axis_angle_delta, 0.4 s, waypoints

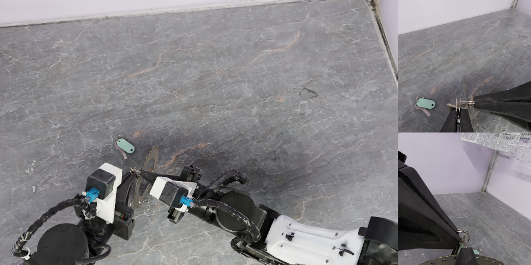R 249 89 172, 52 86 -1, 84 -51 20, 2. L 244 123 176, 80 -46 -39, -50 -87 -1, 3. Camera 127 3 741, 33 -3 -94, -11 -99 0

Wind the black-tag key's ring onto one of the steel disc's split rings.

right position: -0.1 0.0 -0.2; rotation: -0.73 -0.04 0.68 0.7; gripper: 0.0
left position: 0.0 0.0 0.0; rotation: 0.01 -1.00 -0.01 0.3; gripper: 1.4
